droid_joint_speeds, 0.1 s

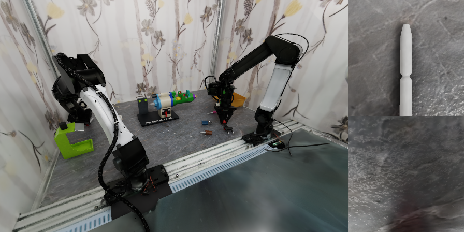R joints 21 87 44 -55 -7 40, 171 -214 20, -18 7 -98, -34 -94 0, 22. L joints 27 131 98 -36 21 37, 482 484 17, 43 -16 -89, -27 -96 4, 13. Camera -328 326 430, 80 -37 -48, -42 -91 0

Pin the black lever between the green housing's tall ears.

[-0.01, -0.41, 0.49, -0.39, -0.07, -0.38, 1.00, -0.13, -0.49, -0.20, -0.38, 0.08, -0.27, 1.00]
